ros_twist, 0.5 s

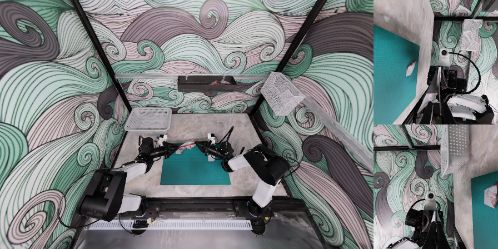R 332 -2 156, 46 89 -1, -2 0 -100, 1. L 296 114 166, 37 -91 -18, 8 -16 98, 11. Camera -58 59 800, 65 0 -76, 0 -100 0

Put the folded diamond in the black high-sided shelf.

right_twist: {linear: {x: 0.020, y: -0.040, z: 0.029}, angular: {x: -0.02, y: 0.01, z: -0.11}}
right_gripper: {position: 0.000}
left_twist: {linear: {x: -0.023, y: 0.058, z: 0.001}, angular: {x: 0.00, y: 0.00, z: 0.00}}
left_gripper: {position: 0.012}
